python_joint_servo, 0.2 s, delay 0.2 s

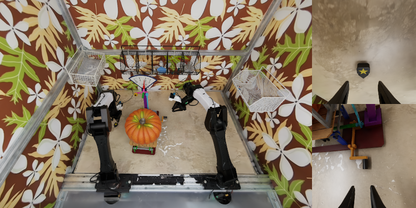R joints 15 144 133 -74 -42 -63, 458 -68 98, -13 66 -74, 97 -9 -25, 24. L joints 8 128 104 -73 -4 24, 391 368 52, -16 5 -99, -28 -96 0, 45. Camera -118 66 881, 63 0 -78, 0 -100 0
right.servo_j([0.261, 2.516, 2.314, -1.287, -0.736, -1.099])
right.gripper.move(0.024)
left.servo_j([0.134, 2.238, 1.809, -1.281, -0.061, 0.410])
left.gripper.move(0.045)

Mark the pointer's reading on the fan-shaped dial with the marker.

right.gripper.move(0.023)
left.servo_j([0.144, 2.256, 1.754, -1.209, -0.062, 0.411])
left.gripper.move(0.046)
